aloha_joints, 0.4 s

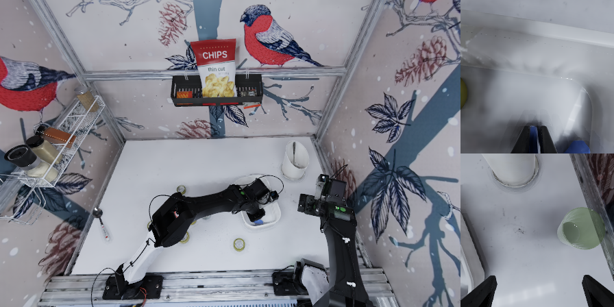R joints -19 55 44 -45 -2 -3, 241 -377 143, 53 -13 -83, -25 -97 -1, 85. L joints -58 135 106 -35 6 9, 269 -179 20, 14 -42 -90, -94 -34 1, 9. Camera -115 -51 886, 64 -1 -77, -2 -100 -1
[-1.020, 2.350, 1.842, -0.606, 0.097, 0.165, 0.11, -0.331, 0.955, 0.766, -0.793, -0.031, -0.057, 1.00]

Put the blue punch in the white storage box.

[-1.018, 2.340, 1.838, -0.604, 0.099, 0.167, 0.00, -0.331, 0.955, 0.766, -0.793, -0.031, -0.057, 1.00]
